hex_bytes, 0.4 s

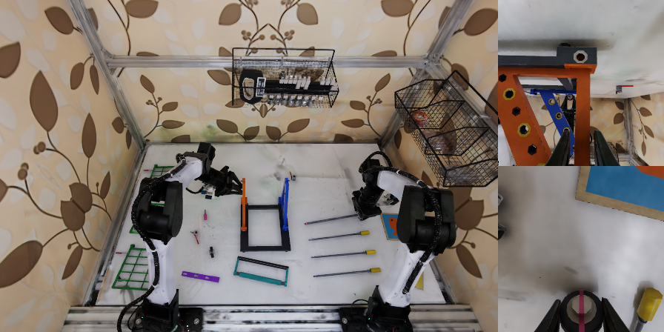R 417 873 481, 6 100 0, 15 -1 -99, 37. L -37 794 540, 77 63 0, -2 2 100, 22. Camera 898, 0 77 63, 100 0 0

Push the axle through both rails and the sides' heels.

7A18C06076C0791860FFF78A67862691A740769C43
